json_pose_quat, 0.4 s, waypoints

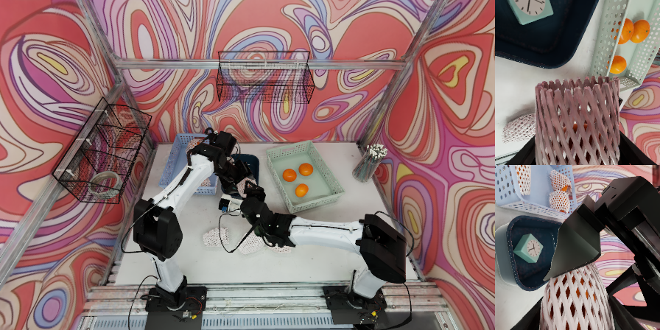R 312 61 205, 93 25 -28, 33 -19 93, 55. L 343 68 199, 11 -53 -84, 36 -77 53, 67. Camera -130 63 885, 63 0 -77, -1 -100 0
{"right": {"position": [0.312, 0.061, 0.205], "rotation": [0.299, 0.568, 0.563, 0.521], "gripper": 0.055}, "left": {"position": [0.343, 0.068, 0.199], "rotation": [0.282, 0.940, 0.193, 0.001], "gripper": 0.067}}

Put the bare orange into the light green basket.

{"right": {"position": [0.293, 0.055, 0.201], "rotation": [0.307, 0.594, 0.481, 0.567], "gripper": 0.050}, "left": {"position": [0.353, 0.075, 0.189], "rotation": [0.262, 0.944, 0.201, 0.004], "gripper": 0.058}}
